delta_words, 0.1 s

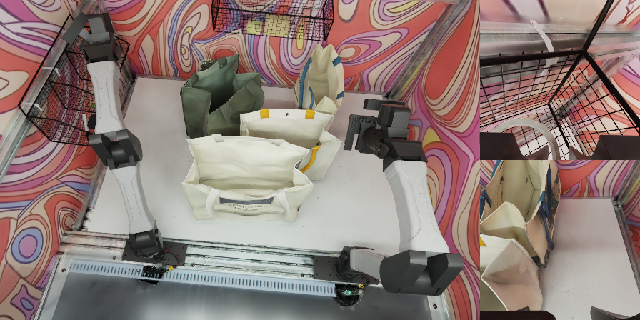R 370 730 456, 7 68 73, 100 0 -9, 73. L -426 675 754, -56 50 66, 55 -37 75, 25. Camera 961, 1 88 48, 100 -1 0

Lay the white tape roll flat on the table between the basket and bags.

R right 0 L right 1 down 4 tipnear 1
